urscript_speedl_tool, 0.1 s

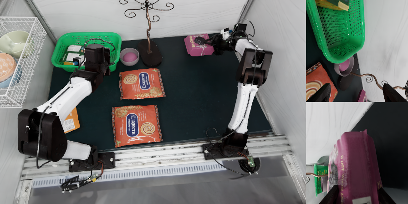R 321 755 789, -64 52 56, 56 82 -12, 56. L -229 611 564, -7 48 87, 11 -87 49, 79. Camera 830, -1 88 47, 100 1 0

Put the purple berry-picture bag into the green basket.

speedl(in_tool([-0.220, -0.168, 0.009, 0.25, -0.43, -0.31]), a=5) # right
rq_move(213) # right
speedl(in_tool([-0.253, -0.044, -0.122, -0.07, -0.50, 0.16]), a=5) # left
rq_move(11) # left
